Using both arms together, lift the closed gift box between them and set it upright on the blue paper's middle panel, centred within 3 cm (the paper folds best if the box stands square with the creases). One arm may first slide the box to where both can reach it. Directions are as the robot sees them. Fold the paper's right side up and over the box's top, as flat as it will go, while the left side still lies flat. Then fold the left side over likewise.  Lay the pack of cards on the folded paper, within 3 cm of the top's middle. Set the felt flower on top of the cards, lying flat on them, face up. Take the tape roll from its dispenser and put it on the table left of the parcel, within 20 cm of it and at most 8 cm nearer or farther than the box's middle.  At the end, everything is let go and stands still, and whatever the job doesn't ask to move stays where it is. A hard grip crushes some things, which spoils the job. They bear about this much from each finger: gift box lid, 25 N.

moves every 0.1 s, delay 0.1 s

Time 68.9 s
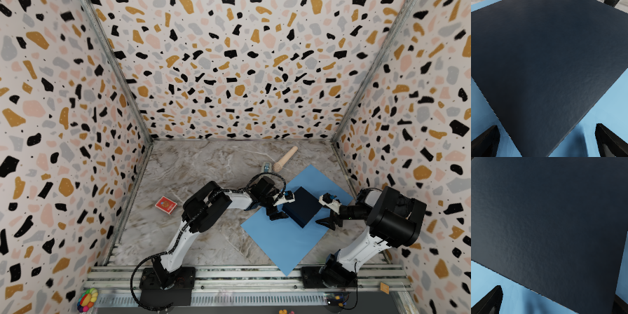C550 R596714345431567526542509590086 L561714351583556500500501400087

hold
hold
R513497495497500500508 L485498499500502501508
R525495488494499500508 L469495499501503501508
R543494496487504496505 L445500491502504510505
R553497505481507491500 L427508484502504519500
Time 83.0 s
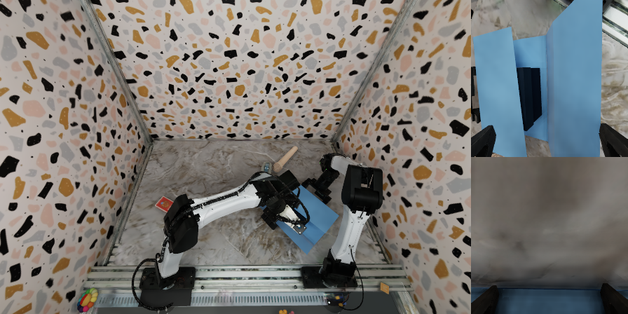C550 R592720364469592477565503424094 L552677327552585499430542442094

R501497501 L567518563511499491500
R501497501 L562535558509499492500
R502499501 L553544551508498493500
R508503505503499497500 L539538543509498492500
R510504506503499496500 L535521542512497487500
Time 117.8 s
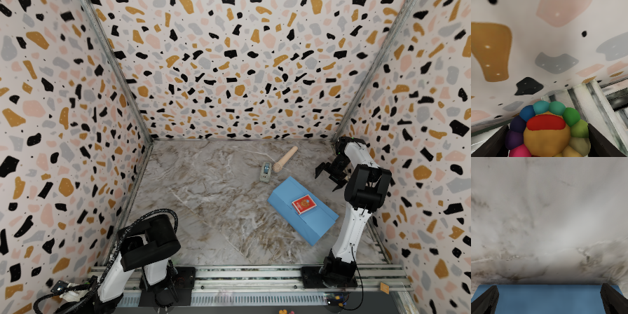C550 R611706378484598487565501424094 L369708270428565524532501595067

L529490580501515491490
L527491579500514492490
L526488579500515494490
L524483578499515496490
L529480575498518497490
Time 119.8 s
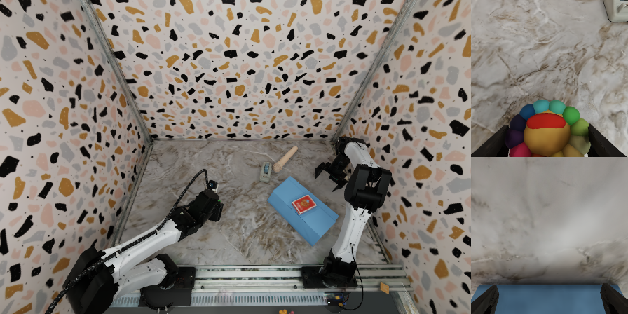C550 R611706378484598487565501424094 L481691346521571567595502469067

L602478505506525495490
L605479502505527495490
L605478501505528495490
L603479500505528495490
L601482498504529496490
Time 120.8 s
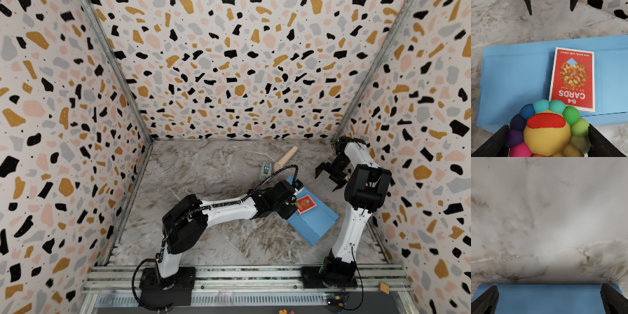C550 R611706378484598487565501424094 L562687346563568538553499415067

L550501499503514497490
L531510503504506496490
L509514504503501498490
L502510508503499499490
L499505507
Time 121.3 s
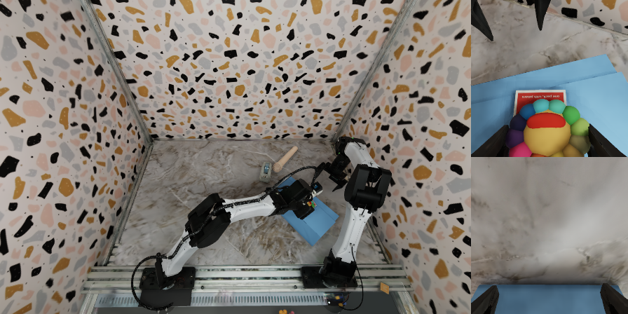C550 R611706378484598487565501424094 L577691346569566531542498409067

L499501507
L500501506
L500501505
L500501505
L500501505
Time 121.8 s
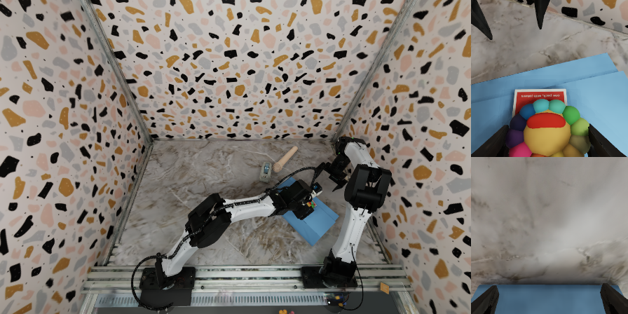C550 R611706378484598487565501424094 L578692346569565531542498409067

L500502504
L499502504
L499502503
L499500502
L499500502
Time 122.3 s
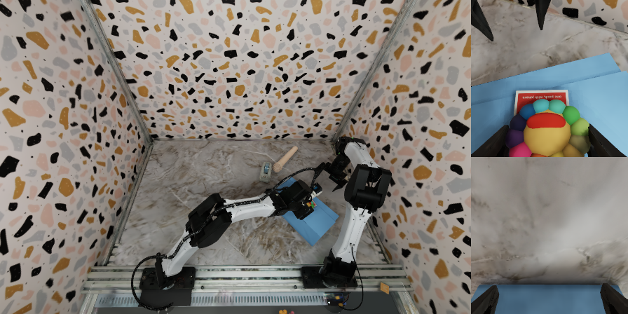C550 R611706378484598487565501424094 L578692346569565532542500409067

hold
hold
R492497505503498497460 L499500501500499500529
R484495511506496494460 L500500501500499500529
R474492514509494493470 L494487498500500500519
R465487516510493492491 L489475494
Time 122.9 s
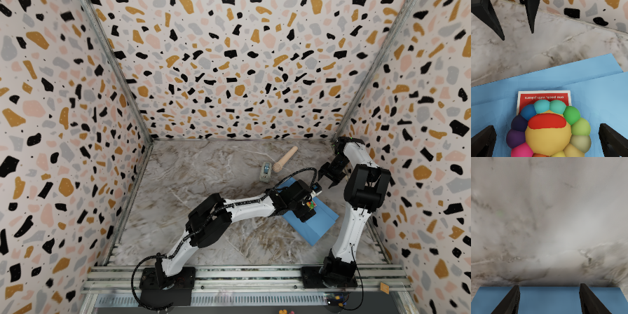C550 R609706379486598488566500425053 L578692347569564533542501409094

R458479519513491491495 L471470493499497500500
R456474521515491491500 L453464492498494500500
R453473522516490490500 L428462494498489500500
R451473523517490490500 L415463498498485499500
R450473524517490491500 L405472499498483499500
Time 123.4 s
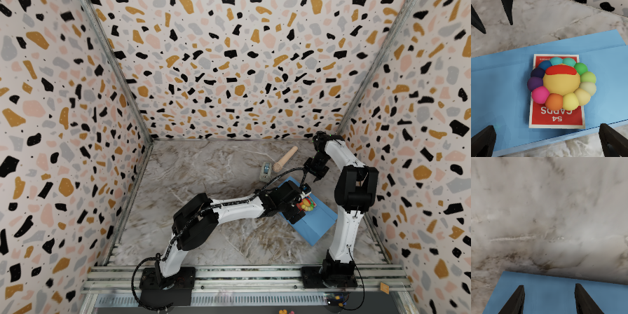C550 R591702385495600497577502436046 L561690344564569534547500412094

R449471525518490491500 L404479500498482499500
R450472526517490491500 L405484499498481500500
R449473529518490491500 L406485499498481500500
R449474528517489491500 L405488497497482501500
R450479525515489491500 L402492496496482502500
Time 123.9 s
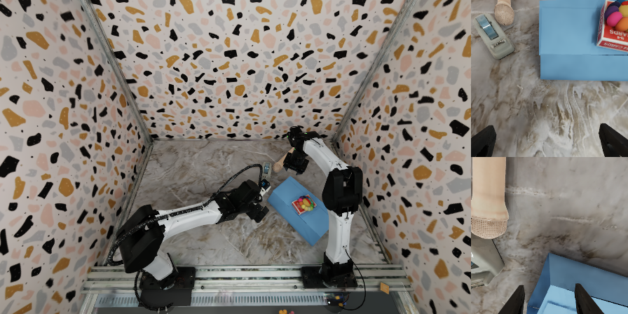C550 R568695391504599512588502452046 L522686345553571546567500425094

R452485522513490490500 L402497494496483504500
R454488518511490490500 L404500491495484505500
R459492519511491492500 L421503488494488505500
R462494522512492494500 L437505486494493504500
R471499524512494496500 L466506485494499503500
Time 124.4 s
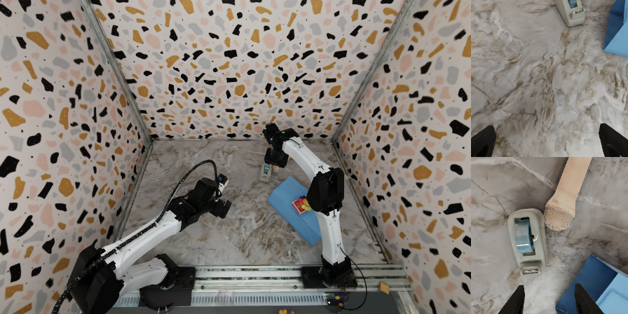C550 R548691398509596526594500467046 L484684348536573558585501447094

R476503526512496498500 L485507485494502503500
R488510520508498499500 L499504486495504502500
R496514514505499500500 L501502488497504501500
R498510511504499500500 L502501490497503500500
R498507508503499500500 L502500491498503500500
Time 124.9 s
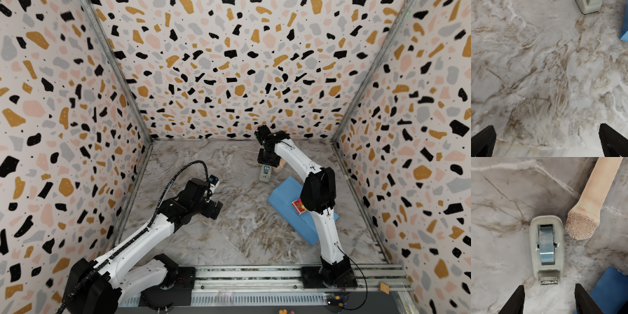C550 R542695401509595530596500471046 L477685346533576557586502449094

R496501508504499500500 L502499492498503499500
R496500508504499500500 L502498494
R496500508504499500500 L501498497
R497500508504499500500
R497501506503499500500
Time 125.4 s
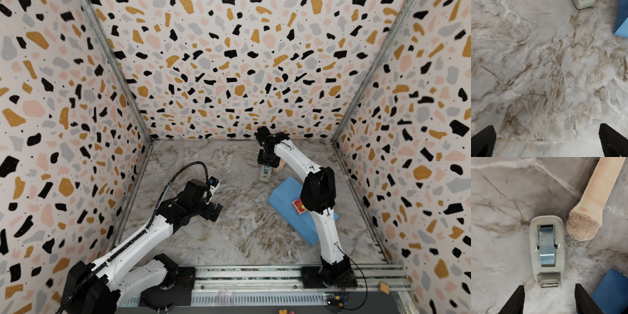C550 R542695402509595531596500471046 L477685344534577554584500446094

R499501504
R500502502
R501502501
R501502500
R501502499
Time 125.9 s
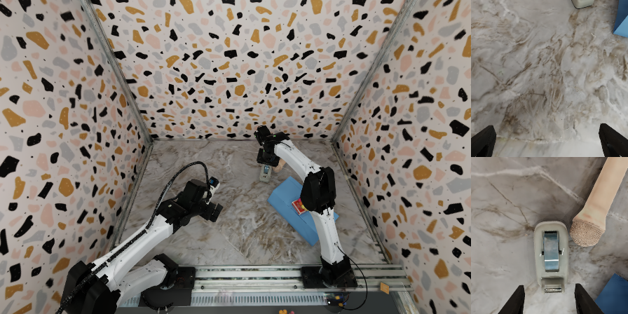C550 R542695403509594534596501472046 L477685344535577554584500446094

R501502499
hold
hold
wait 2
R501513507501497501500
R501525515502494502500
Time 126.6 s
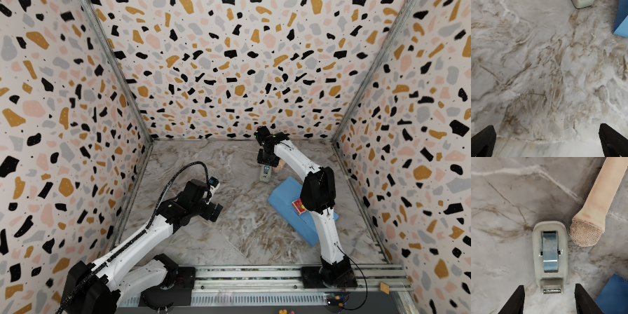C550 R542696403509594533596501472046 L477685344535577554584500446094

R502531515501495502500
R503528516501498503500
R501517512501499502500
R499509507
R497501504
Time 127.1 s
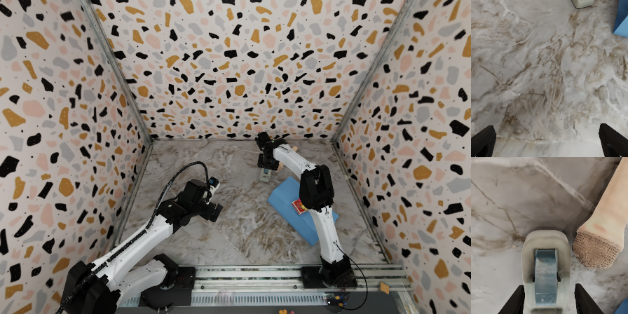C550 R544708406510594532597499475046 L477685344535577554584500446094

R497498503
R497496503
R497496502
R498496502
R498496502
R498497502
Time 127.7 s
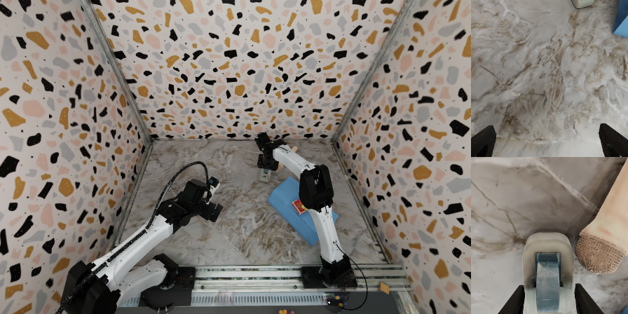C550 R543709407509594533597499476046 L477685344535577554584500446094

R498497501
R499497501
R500497501
R500497501
R501497501
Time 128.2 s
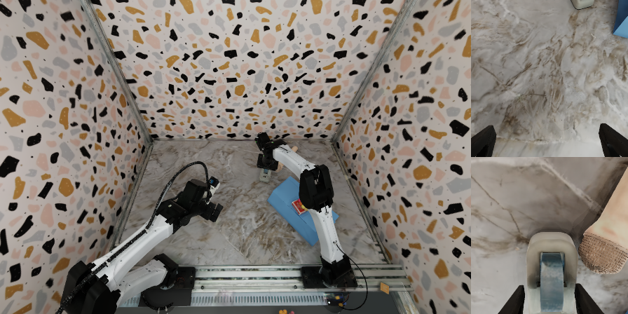C550 R543709407508594533597501476046 L477685344535576554584500446094

R501497501
R500497501
R500497501
R500497500
R500497500
R500497500500500499465
R500497500500500499465
R500497500500500499480
R500497501501500499494
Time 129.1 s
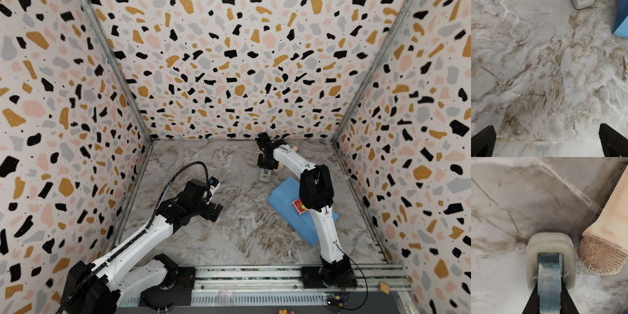C550 R543709407508594533597501476017 L477685344535576554584500446094

R499497501501500500494
R499498501501500500494
R502487496498500498504
R504476491496501498500
R502467492497499498500
R501469492497498498500
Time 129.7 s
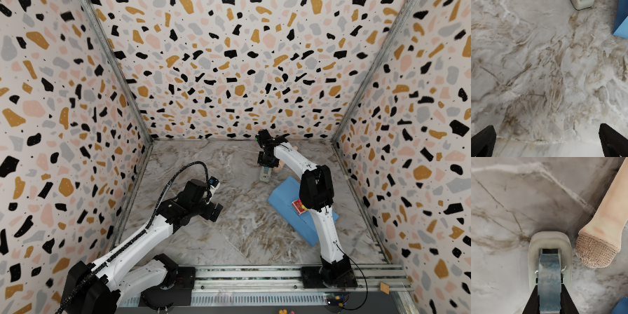C550 R543703407508594533597501476017 L478685344535576554584500446094

R496469476496490499500
R490468461496483499500
R489459441495475499500
R485443431498470501500
R480440428502466503500
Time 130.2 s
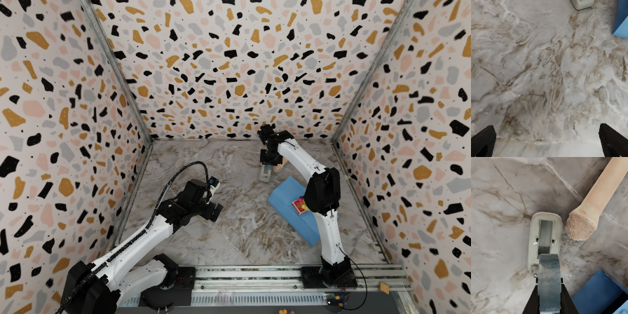C550 R543689397505595531600498490017 L478685344535576554584500446094

R478447427505464504500
R477481427506463504500
R473510431507462505500
R474541437505464504500
R474554444505467504500
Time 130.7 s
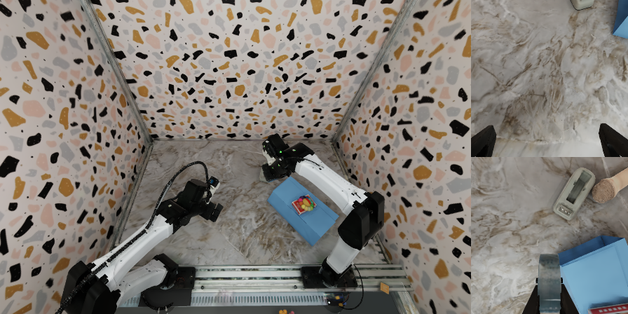C550 R537675367487593535594500533017 L478685344535576554584500446094

R476558452505472505500
R479557455504475505500
R483547470503483505500
R486541482503489505500
R488535493502494505500
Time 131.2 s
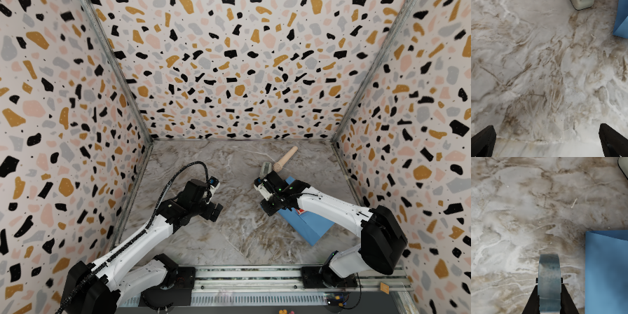C550 R534699345479594528579499561017 L478685344535576554584500446094

R491535496500497503500
R497530498499499501500
R502528497498500499500
R503522495
R503516496
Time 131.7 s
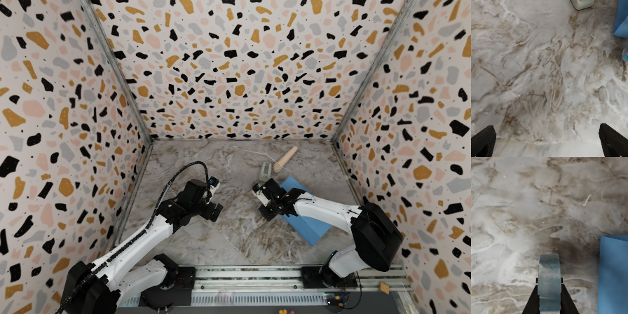C550 R534707345478593528578500562017 L478685344535576554584500446094

R502513496
R502513495
R502513494
R502514494
R503512495
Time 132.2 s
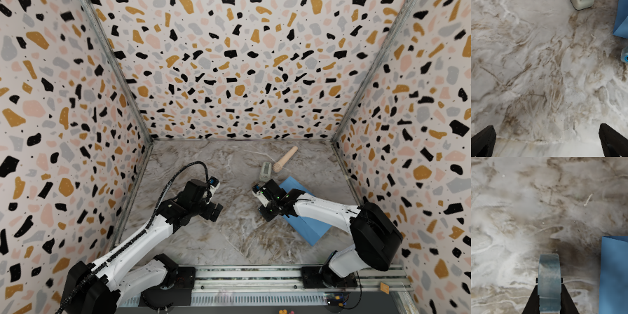C550 R534709345478593529578500562017 L478685344535576554584500446094

R501507497
R499502499
hold
hold
hold
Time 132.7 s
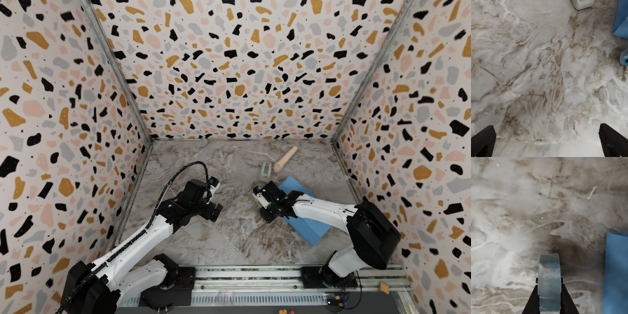C550 R534711344478594528578500562017 L478685344535576554584500446094

hold
R500500499500500500530
R500500499500500500530
R500501499500500500519
hold
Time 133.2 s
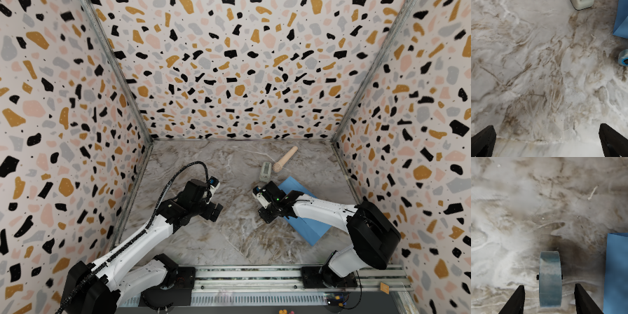C550 R534711344478594528578500562046 L478685344535576554584500446094

hold
hold
R502487498
R503474496
R506459491500504500500
R506444489502508502500
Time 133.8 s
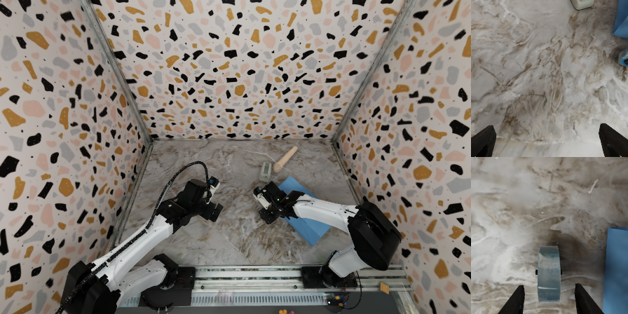C550 R536710343480594526578500562046 L478685344535576554584500446094

R509431479503521503500
R516427469502533502500
R521436467501537500500
R525447471500537499500
R525469483499529497500
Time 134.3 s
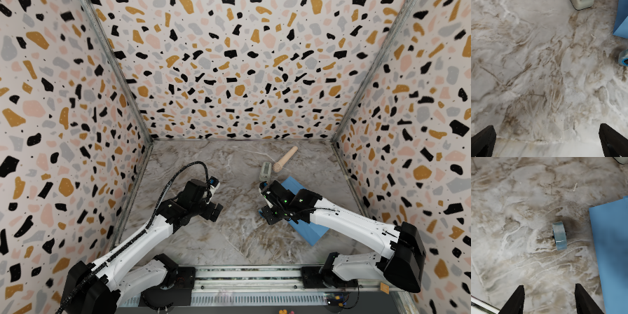C550 R535686333480592534590503544046 L478685344535576554584500446094

R522484492500520497500
R517490499501512497500
R511490502502507499500
R507489502503505499500
R506488503503504500500
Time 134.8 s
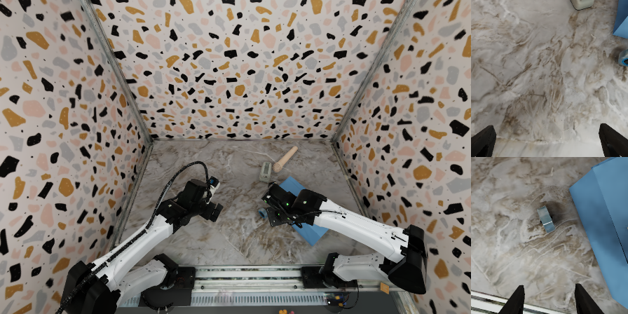C550 R540683329490594534597501526046 L478685344535576554584500446094

R504488503503503500500
R501490503503501501500
R500495502
hold
hold
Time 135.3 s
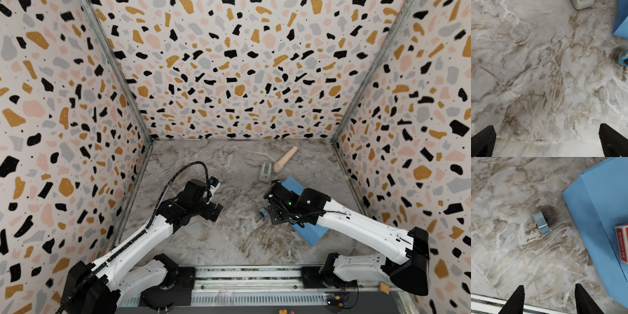C550 R541680330491592537597500523046 L478685344535576554584500446094

hold
hold
hold
hold
hold
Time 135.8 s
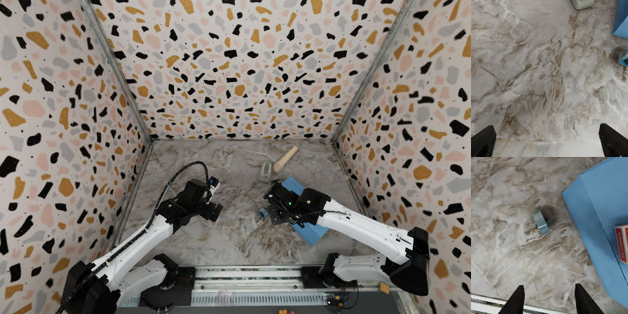C550 R541680330491592537597500523046 L478685344535576554584500446094

hold
hold
hold
hold
hold
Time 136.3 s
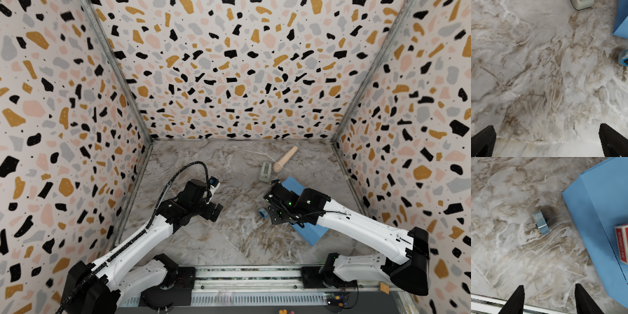C550 R541680330491592537597500523046 L478685344535576554584500446094

hold
hold
